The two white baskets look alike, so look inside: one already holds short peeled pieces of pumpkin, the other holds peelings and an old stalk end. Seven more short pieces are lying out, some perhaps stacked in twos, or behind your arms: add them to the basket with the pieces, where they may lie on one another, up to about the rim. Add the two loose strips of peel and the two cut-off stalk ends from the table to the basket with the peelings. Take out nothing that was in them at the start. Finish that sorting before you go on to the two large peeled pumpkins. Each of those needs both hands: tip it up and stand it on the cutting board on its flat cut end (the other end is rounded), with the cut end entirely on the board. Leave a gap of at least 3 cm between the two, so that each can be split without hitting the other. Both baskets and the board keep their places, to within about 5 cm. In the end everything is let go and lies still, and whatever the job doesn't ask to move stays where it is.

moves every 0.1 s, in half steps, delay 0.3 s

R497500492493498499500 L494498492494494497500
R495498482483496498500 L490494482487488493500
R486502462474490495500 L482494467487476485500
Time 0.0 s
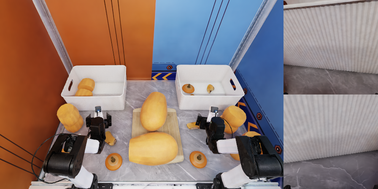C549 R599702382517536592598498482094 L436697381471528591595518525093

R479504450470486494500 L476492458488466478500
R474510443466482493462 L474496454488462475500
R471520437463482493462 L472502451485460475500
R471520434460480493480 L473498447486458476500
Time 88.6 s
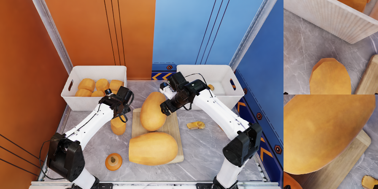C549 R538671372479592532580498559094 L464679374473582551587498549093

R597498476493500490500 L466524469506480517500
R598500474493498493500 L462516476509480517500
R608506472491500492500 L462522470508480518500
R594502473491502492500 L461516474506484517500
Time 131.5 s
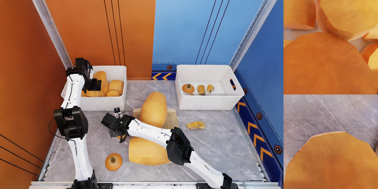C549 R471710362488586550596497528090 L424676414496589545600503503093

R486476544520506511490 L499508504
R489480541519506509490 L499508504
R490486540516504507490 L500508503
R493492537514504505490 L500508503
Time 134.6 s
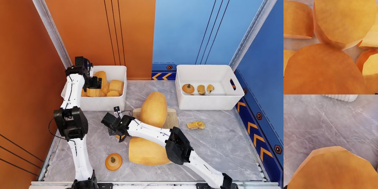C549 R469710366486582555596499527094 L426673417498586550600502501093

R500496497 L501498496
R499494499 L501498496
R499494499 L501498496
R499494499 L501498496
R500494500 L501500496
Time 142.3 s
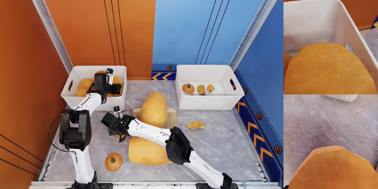C549 R469709365486583555596499527094 L457679426521552583597499476086

L494520533509496503500
L495522531509496503500
L495524528506496503500
L495528523
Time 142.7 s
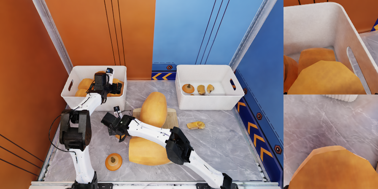C549 R469709365486583555596499527094 L457678427521550584597500476093

L495526514
L495514506
L496502502
L497498500
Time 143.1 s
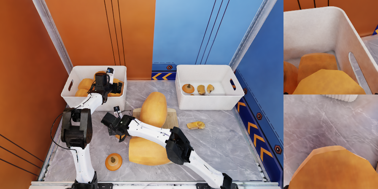C549 R469709365486583555596499527094 L457680430521547586597500477093

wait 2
R507470496
R512438490
R515398484503502503500
R518366481504504507500
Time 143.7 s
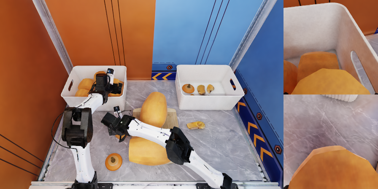C549 R469709365486583555596499527094 L457681431520548586597501477093

R546354480502518513500
R573350475501532517500
R601364474498542517500
R617384478496548516500
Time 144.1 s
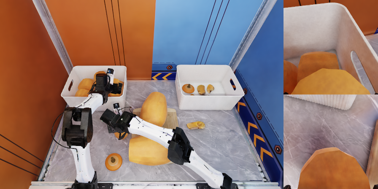C549 R469700365486582555597500526094 L457681431520548586597501477093

R618418482493548513491
R614444489493548510491
R597462495493542507495
R598468498493542507500
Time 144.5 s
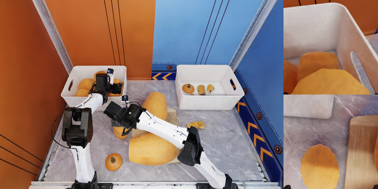C549 R480680361488581558599509509092 L457681431520548586597501477093

R600466498492542509500
R592468496493536507500
R596464500495538509500
R600470498495538509500
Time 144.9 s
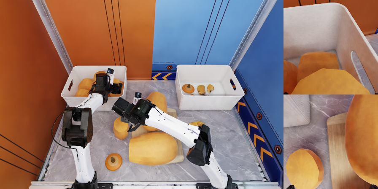C549 R493675361496582556599512489085 L457681431520548586597501477093

R589478496493534507500
R595482498493536507500
R596484500493538510500
R586488496493534507500
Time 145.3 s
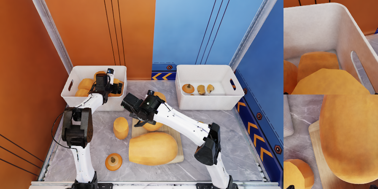C549 R505672363503584554594515471085 L457681431520548586597501477093

R588488497493536510500
R590494494490538510500
R580498490492532509500
R585502494490534510500
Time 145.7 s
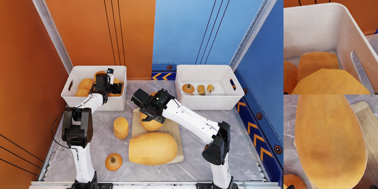C549 R517671366510585552587518454085 L457681431520548586597501477093

R586506493489536509500
R575508491490532507500
R578516493490534507500
R579524489488536507500
